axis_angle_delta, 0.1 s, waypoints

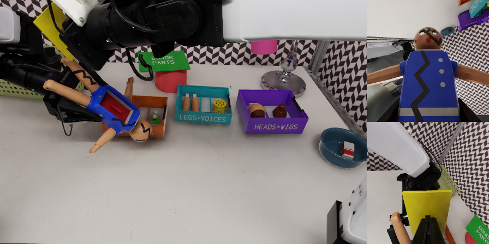R 252 135 311, 57 75 -35, 81 -44 38, 6. L 267 111 165, -23 -93 -29, 89 -32 32, 60. Camera -157 -24 480, 76 -5 -65, -4 -100 3

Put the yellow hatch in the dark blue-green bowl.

right position: -0.5 -0.9 -7.0; rotation: -0.86 0.51 -0.06 13.7; gripper: 0.1
left position: -0.2 0.0 -0.1; rotation: -0.40 -0.91 -0.14 0.5; gripper: 1.9
